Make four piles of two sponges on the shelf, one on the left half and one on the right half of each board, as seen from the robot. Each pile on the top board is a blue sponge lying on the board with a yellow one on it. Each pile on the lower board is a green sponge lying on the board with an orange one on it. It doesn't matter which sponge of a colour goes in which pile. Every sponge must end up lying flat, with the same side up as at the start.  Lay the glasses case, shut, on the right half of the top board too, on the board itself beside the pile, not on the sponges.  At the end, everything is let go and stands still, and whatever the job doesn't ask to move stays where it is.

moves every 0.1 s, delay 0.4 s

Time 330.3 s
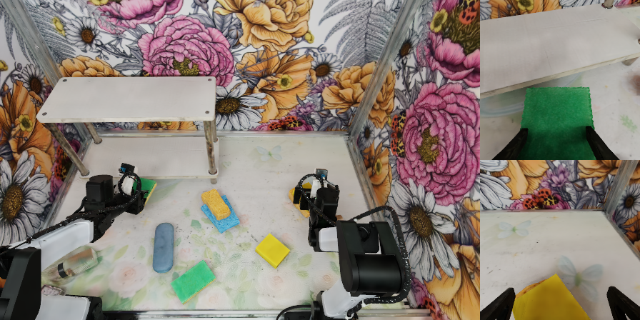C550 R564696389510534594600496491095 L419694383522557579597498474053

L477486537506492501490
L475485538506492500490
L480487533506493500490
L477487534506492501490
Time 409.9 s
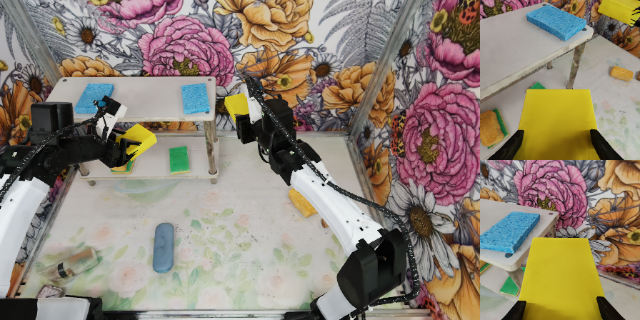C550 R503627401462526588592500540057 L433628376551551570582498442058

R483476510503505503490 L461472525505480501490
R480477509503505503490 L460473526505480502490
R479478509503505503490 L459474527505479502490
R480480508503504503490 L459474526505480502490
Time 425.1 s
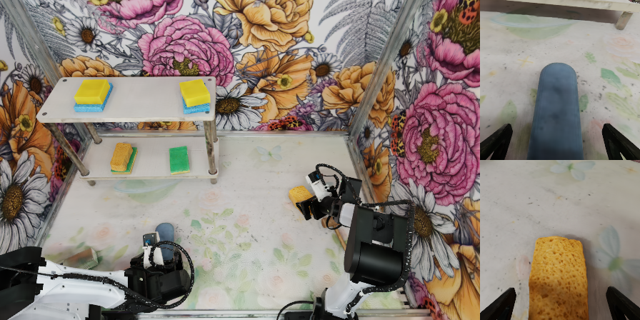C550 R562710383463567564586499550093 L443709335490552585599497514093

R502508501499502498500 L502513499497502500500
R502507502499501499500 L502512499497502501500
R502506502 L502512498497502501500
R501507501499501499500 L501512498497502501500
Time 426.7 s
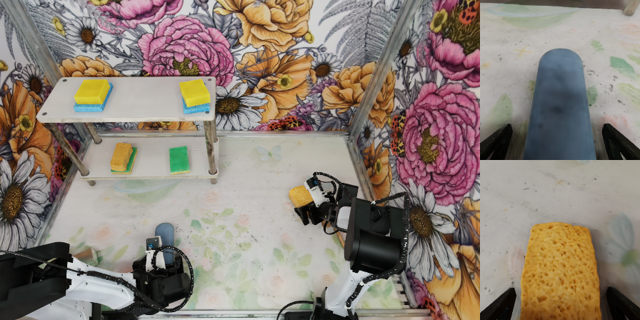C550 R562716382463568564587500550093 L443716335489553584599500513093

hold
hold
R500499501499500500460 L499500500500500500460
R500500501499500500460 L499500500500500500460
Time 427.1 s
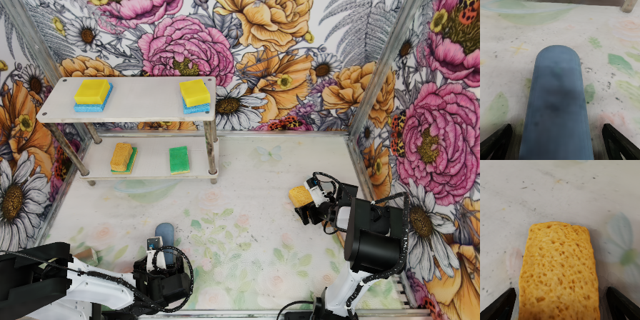C550 R562717382464568564587499549093 L443716335491554584599499512093

R500499501499500500468 L499500500500500500474
R500500501499500500490 L500500500500500500490
R500499501499500500493 L500500500500500500490
R501499501500500500493 L500500500500500500490
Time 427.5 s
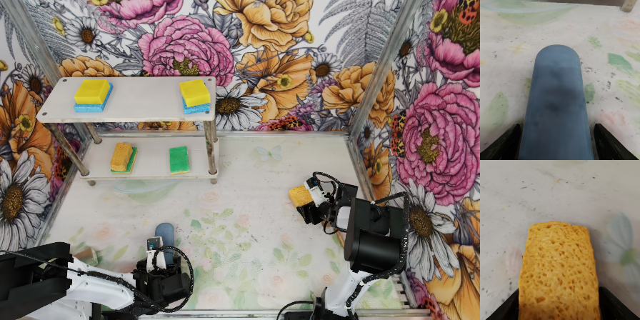C550 R562717382465568564587499549065 L443716335491554584599499512068

R501499501500500500493
R497480502502500500490 L500480502501500498490
R493460502505500499490 L501461503502500496490
R483454502506500499490 L500448507503500496490
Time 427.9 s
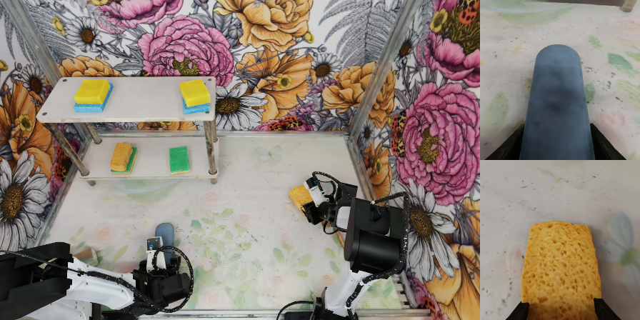C550 R562717382465569564587499549051 L443716335491554584599499512061

R475455502507500500490 L499445511504500499490
R472469500505500501504 L495451512503500503490
R469481497502501502500 L492455512502501506490
R466485497503502502490 L493453513503502505490
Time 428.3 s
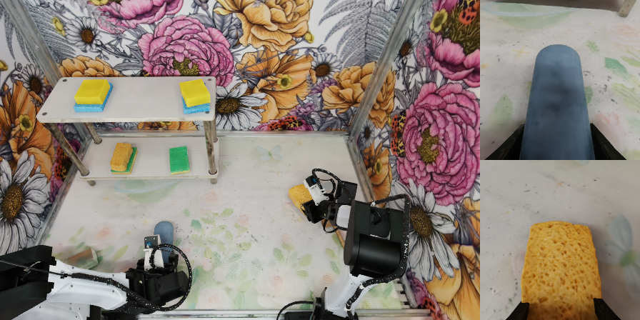C550 R559710383465567565587498550051 L444708336494553584599493511061

R465486496503502502490 L496452513504502504490
R465488495503502502504 L497450514504503503490
R467488496503503502500 L498449515504503503490
R468487497504504502490 L497448515504503502490
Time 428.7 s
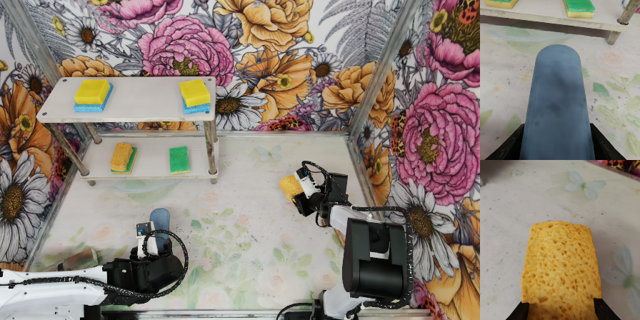C550 R548702383462565566585497552051 L442695339493552585599494511061

R466489497504504501490 L499446515505503501490
R466491498504504501504 L499445516505503501490
R467492499503504501500 L500447515505503501490
R467489501504504502490 L500446516505503501490
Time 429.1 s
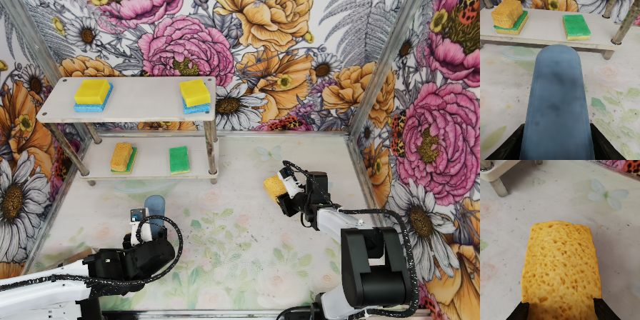C550 R534700381459565564584499554051 L440683343493549587599497510061

R466486504505505502490 L501446516504503501490
R466483507506504502504 L501448516504503500490
R464481510507504503500 L501447517505503500490
R464480510507505503490 L501447517505503499490
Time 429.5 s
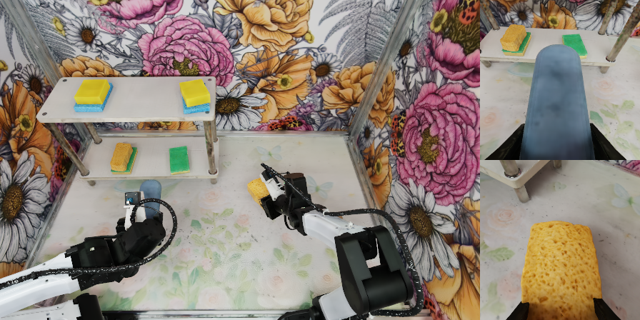C550 R521701377459567562583499556051 L439670348493547588600500507061

R465481509507505503490 L501448516505503499490
R463479509508504503504 L501445517506503498490
R463479510508504503500 L500444517506504497490
R465480510507504503500 L500446517506504497490
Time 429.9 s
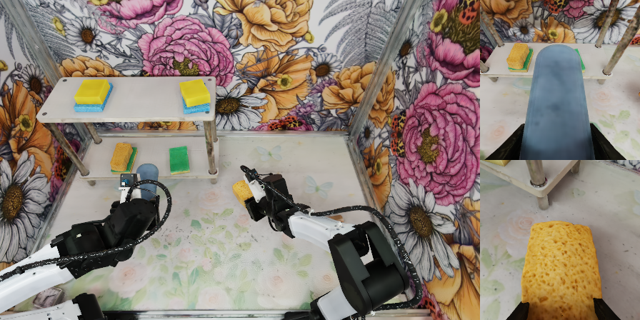C550 R508699376458566562582499557051 L438658352493546588600503506061

R463479511507505504490 L500445518507504496490
R463479511507505504490 L501445519507505497490
R464480510506505503504 L501447519506504496490
R465482512505506503500 L501446523506505496490
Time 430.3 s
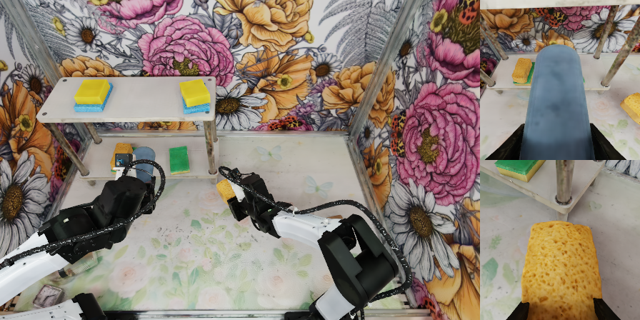C550 R494696375457564564582498557051 L436645358494545589600504505061

R466483515505507503500 L501446527506505496490
R469485517505507502500 L501450527506505496490
R471487521504509502500 L502453531505506496490
R473488525504510502500 L503456534505507496490
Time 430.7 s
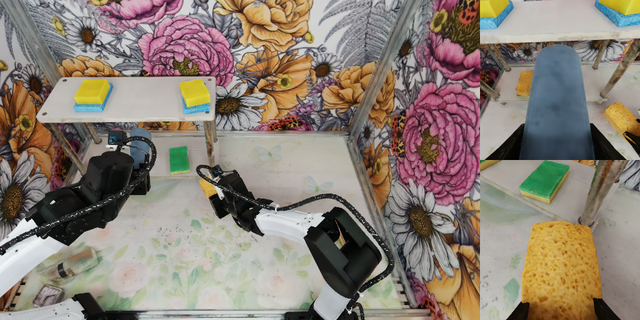C550 R482692376456561566582498557051 L435636363495544590600504503061

R477488526504511502500 L503459534505507495490
R479490529504512502500 L504463536504508495490
R481490532504513502500 L504465538504508495490
R483490532504513502500 L504466537504508496490
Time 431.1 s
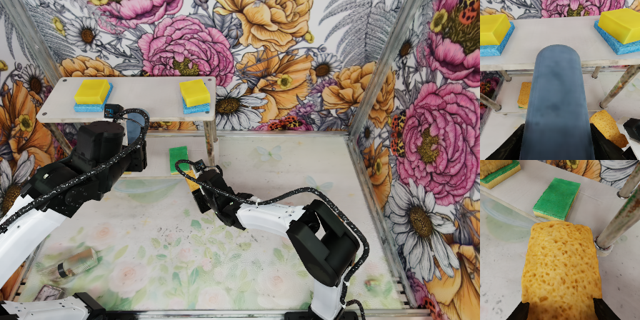C550 R470690380458559569584498554051 L434627373497545589600505501061

R484490535503514502500 L504469539504508496490
R484488536503514502500 L504472539504508496490
R488489531502512501500 L503473532506507496490
R490490529502512500500 L503476530506507496490
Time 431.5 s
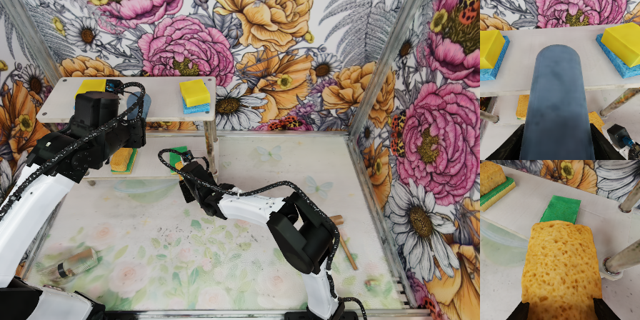C550 R460688390464557574589498545051 L432622387500550587600503497061

R491491528501512500500 L503477530506507496490
R490492530501512500500 L503475532507506496490
R493495528501512499500 L503478532507505496490
R498499523500511498500 L504482528507505497490
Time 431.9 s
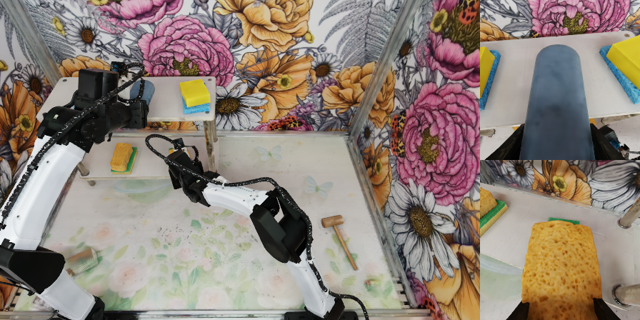C550 R453685399470555578593499536051 L432623398505554584600503493061

R500502520500510498500 L504482526507505497490
R502506518500508498500 L504478527510504497490
R503508518501507499500 L505473529513503496490
R504513515502506499500 L504473521514503496490
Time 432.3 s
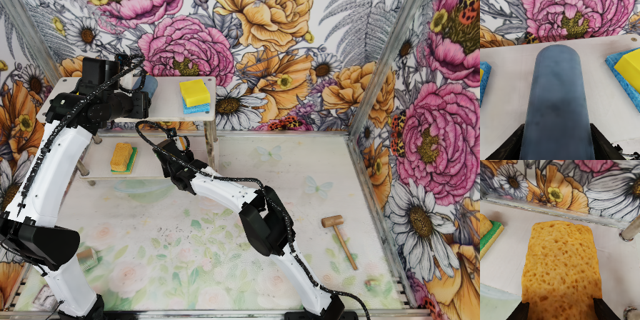C550 R447682408476554581596501528051 L431624408508556582599502490061

R504516512502504500490 L504473515515502496490
R506513510502504500490 L503476512514502496490
R506508509503504500504 L503478510513501496490
R506507509503504501500 L502480506510501497490
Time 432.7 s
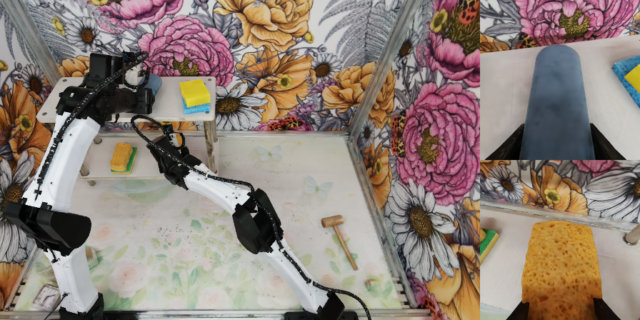C550 R444685412479555581597500525051 L432627415509558581599502487061

R506509509503504500500 L502482504508501497490
R506508509503503500490 L502482503507501497490
R506507509503503500490 L502485503507501498490
R506506509503503500504 L502488504506501498490
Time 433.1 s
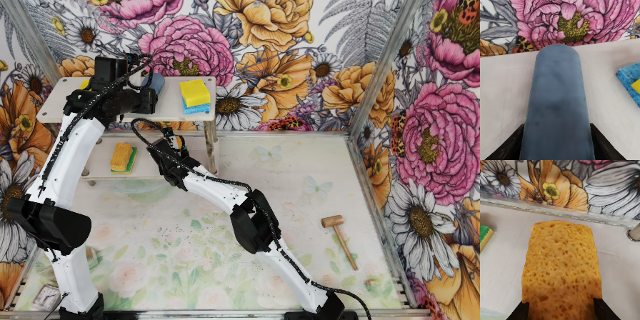C550 R444688412480556580597500524051 L432629419510554583599501487061

R506505509503503500500 L501491504505501498490
R506505509503503500500 L502494504504501498490
R506506509503503500500 L502494504504501498490
R506506509503503500500 L501494503503501498490
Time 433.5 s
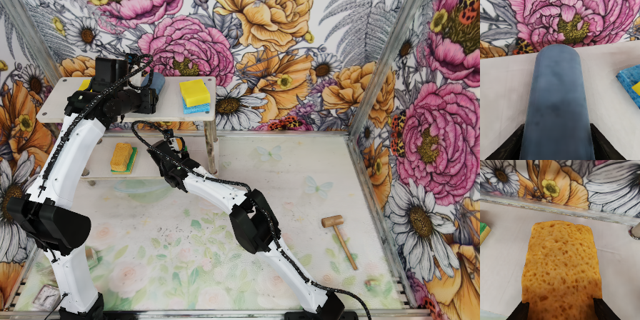C550 R444690412480557580597499524051 L432629419510554584599501487061

R506505509503503500500 L501495502503501498490
R506504509503503500500 L501495502502501498490
R506504509503503500490 L501495501502501498490
R506504509503503500504 L501495501
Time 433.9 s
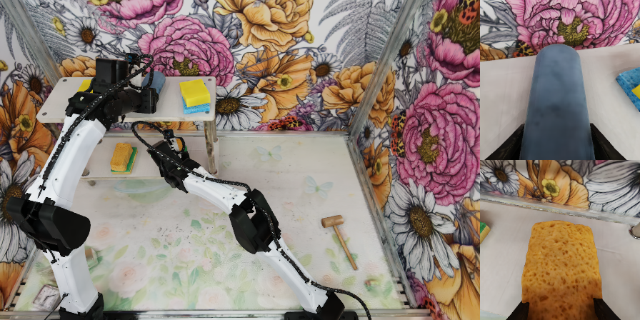C550 R444690412480557580597499524051 L433629420510552585599501487061

R506504508502503500500 L501495501
R506502507502503500500 L501495501
R503500504 L501495501
R501498501 L501495501
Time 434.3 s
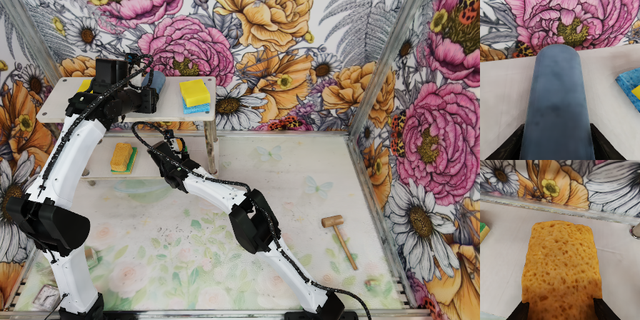C550 R445691412481556581597500524051 L433629420511552585599501487061

R499498499 L500495501
R499499498 L501495501
R499500498 L501495501
R499500498 L500495501
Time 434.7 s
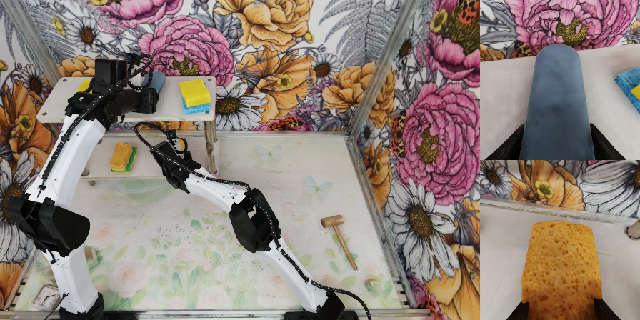C550 R446692414483554582598499521051 L433629420512552585599500486061

R499498498 L500495501
R499498499500499500490 L500495501
R499498499 L500495501
R499498499500499500504 L500495501
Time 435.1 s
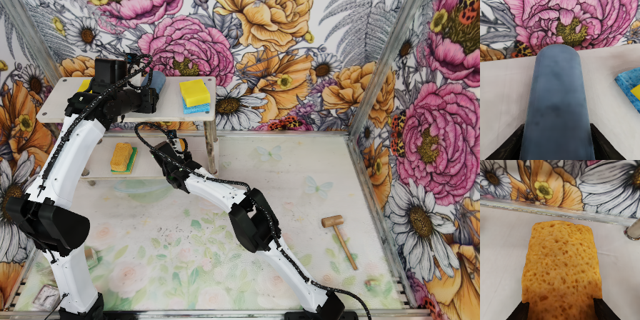C550 R446692414483554582598499521051 L433629420512552585599500486061

R499497499 L501495501
R499497500 L501495501
R499496500 L500496501
R499496500 L500495501
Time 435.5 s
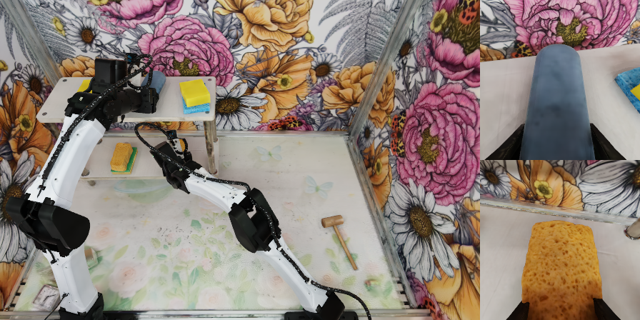C550 R446692414483554582598499521051 L433629420512552585599500486061

R499496500 L500496501
R499496500500499501540 L500496501502500500534
R499496500500500501540 L500496501502500500534
R498496499500500501528 L500498500501500500523
R499496499 L499502498
R499496500 L499503497
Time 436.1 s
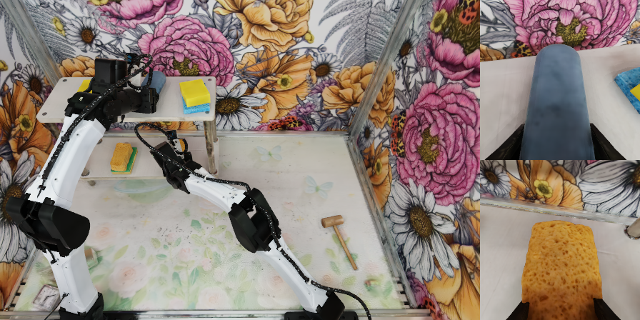C550 R447692414483555582598498521058 L433629420512552585599500486066

R500496501 L499503497
R499496500 L499503497
R500497500 L499503497
R501485497501500501500 L498492490500500501500
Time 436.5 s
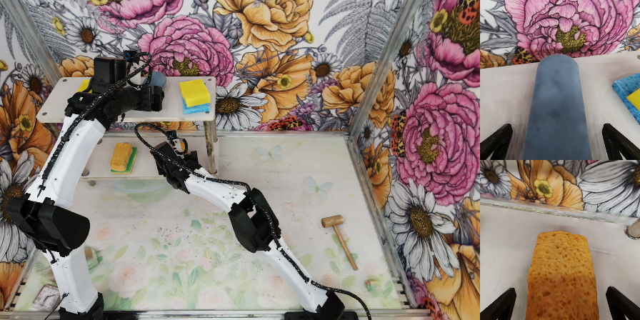C550 R446692414483555582598499521093 L433627421513549586599499486093

R502473493501500502500 L497480483501500500500
R503462488503500503500 L495468475
R504450484504501505500 L494457468504500500500
R505453472505501506500 L494457461504500500500
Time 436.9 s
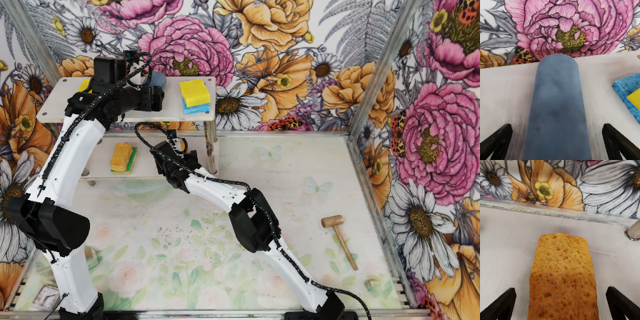C550 R446692414483554582598499521093 L433627421512549586599499486093

R505464463504501505500 L494466457
R508480458502502502500 L494476457
R509486460501502500500 L495485459
R512483463501503501500 L495493460497500501500
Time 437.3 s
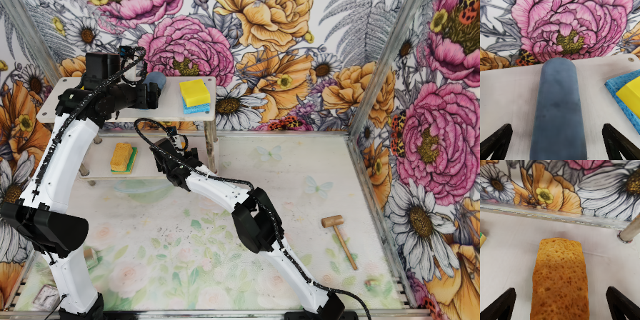C550 R447682411481552583598501521093 L432618414513547587599499486093

R514479468502503501500 L496499464496500501500
R513478477503504502500 L498503474496500501500
R512482480502504501500 L499506479496500501500
R512491481501503499500 L500509483495499501500
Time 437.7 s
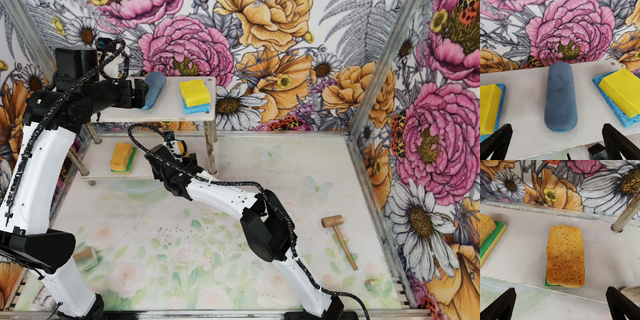C550 R448679398480554582597501523093 L429609403513544589599499486093

R512499480499503497500 L501511484494499502500
R512501481499503497500 L500509486495499502500
R511499484499503497500 L500508488496499501500
R511501489500503497500 L499511492496499501500
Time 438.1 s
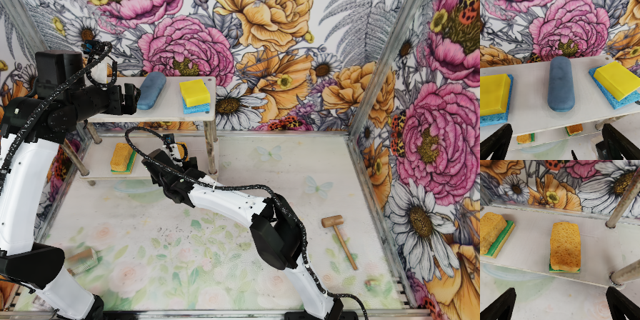C550 R450672390479552583597503523093 L428606393513544589599499486093

R510504493500503497500 L501513496496499501500
R510508494500503497500 L502516500496500501500
R509509494500502497500 L502517502496500501500
R508508495500502497500 L502515502497500501500
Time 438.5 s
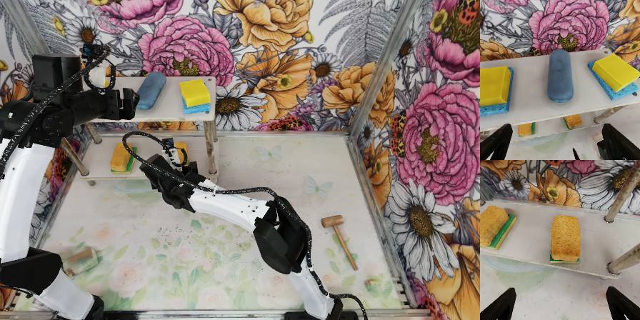C550 R451672386480554582597502523093 L428606389513546588599499486093

R506503496 L502507501
R505499496 L502502500
R506499497 L502499500
R506499497 L502499501
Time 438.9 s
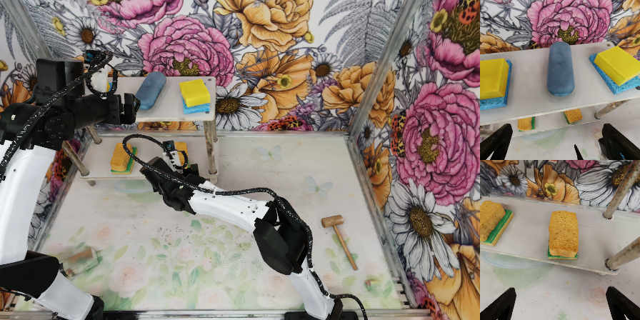C550 R452675385481555581597500523093 L428610389513550586599499486093

R506499497 L502499502
R505498497 L502500503
R503497498 L502501502
R502497500 L502501502
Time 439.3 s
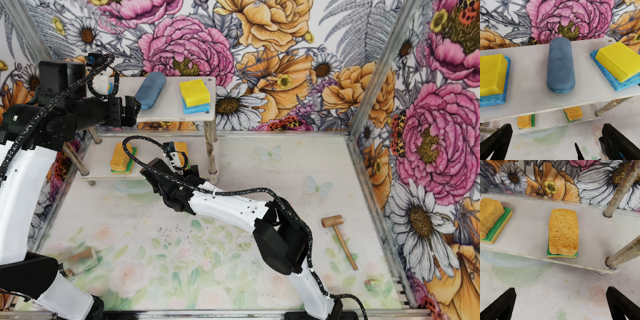C550 R452675385481555581597499523093 L427612389513551585599499486093

R502499501
R501501501
hold
hold
